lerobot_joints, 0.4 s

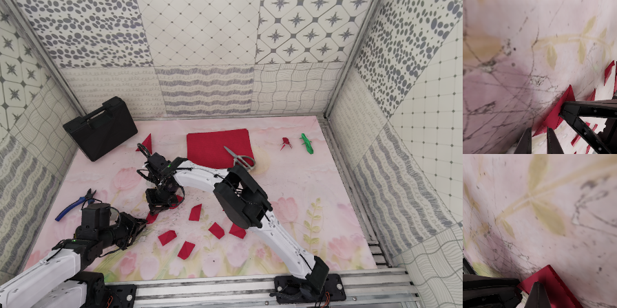R joints 54 143 118 -44 -33 34, 257 192 16, -28 57 -78, 32 -71 -63, 0. L joints -8 53 8 -5 18 -69, 214 218 17, 55 -41 -73, 60 -41 69, 15. Camera -106 -68 794, 62 -3 -79, -5 -100 0
{"right_j1.pos": 53.6, "right_j2.pos": 143.2, "right_j3.pos": 117.6, "right_j4.pos": -44.1, "right_j5.pos": -33.3, "right_j6.pos": 33.6, "right_grip.pos": 0, "left_j1.pos": -7.7, "left_j2.pos": 53.0, "left_j3.pos": 8.3, "left_j4.pos": -5.3, "left_j5.pos": 18.2, "left_j6.pos": -68.9, "left_grip.pos": 16}

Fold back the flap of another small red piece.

{"right_j1.pos": 53.7, "right_j2.pos": 145.2, "right_j3.pos": 116.8, "right_j4.pos": -46.0, "right_j5.pos": -32.0, "right_j6.pos": 33.3, "right_grip.pos": 0, "left_j1.pos": -9.9, "left_j2.pos": 53.4, "left_j3.pos": 12.2, "left_j4.pos": -5.8, "left_j5.pos": 17.4, "left_j6.pos": -69.7, "left_grip.pos": 17}
